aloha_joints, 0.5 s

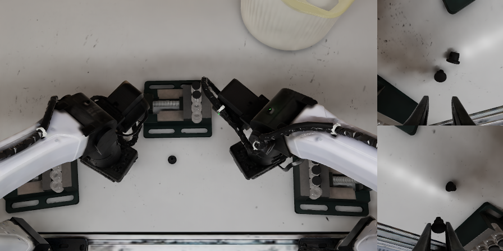R joints 47 88 57 -59 1 18, 173 -122 75, 1 0 -100, 49 -87 1, 17. L joints -40 85 49 -55 0 -9, 172 160 54, -2 2 -100, -51 -86 -1, 28. Camera -34 3 878, 33 1 -94, 0 -100 -1
[-0.698, 1.488, 0.855, -0.965, -0.007, -0.163, 0.30, 0.819, 1.537, 0.993, -1.028, 0.013, 0.307, 0.18]

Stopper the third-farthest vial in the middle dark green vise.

[-0.697, 1.520, 0.827, -0.870, -0.003, -0.162, 0.30, 0.791, 1.833, 1.389, -1.141, 0.007, 0.333, 0.00]
